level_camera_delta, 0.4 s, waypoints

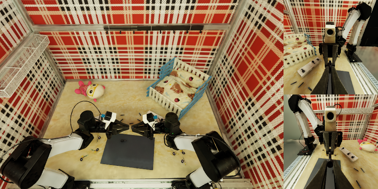R -36 686 349, -100 1 -1, -1 2 100, 14. L -79 671 349, 100 2 -1, -1 -3 -100, 4. Camera 885, 0 77 64, 100 0 0

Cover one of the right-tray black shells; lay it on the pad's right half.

R500499500501501500495 L505498500500500500496
